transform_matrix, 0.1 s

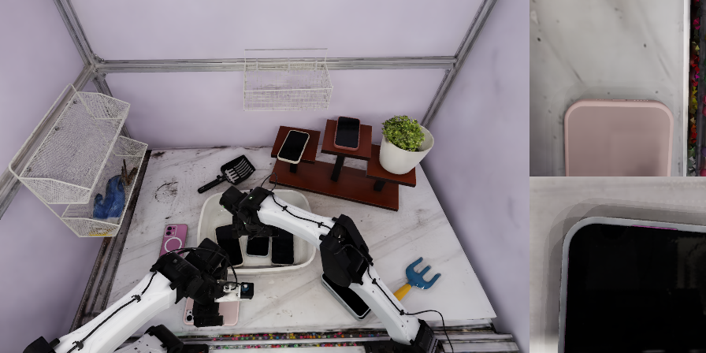R 352 78 32, 27 -3 -96, -1 -100 3, 88. L 118 168 76, 0 -29 -96, -100 3 -1, 88. Camera -116 57 878, 64 -1 -77, -2 -100 0
right matrix: 0.962 -0.008 0.273 0.352 0.001 -0.999 -0.034 0.078 0.273 0.033 -0.961 0.032; gripper: 0.088
left matrix: -0.032 -0.999 -0.003 0.118 -0.957 0.032 -0.289 0.168 0.289 -0.006 -0.957 0.076; gripper: 0.088

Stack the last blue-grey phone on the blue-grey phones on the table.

right matrix: 0.921 -0.027 0.388 0.405 -0.022 -1.000 -0.017 0.066 0.388 0.007 -0.922 0.054; gripper: 0.089
left matrix: -0.032 -0.999 -0.004 0.117 -0.957 0.032 -0.288 0.169 0.288 -0.005 -0.958 0.076; gripper: 0.089
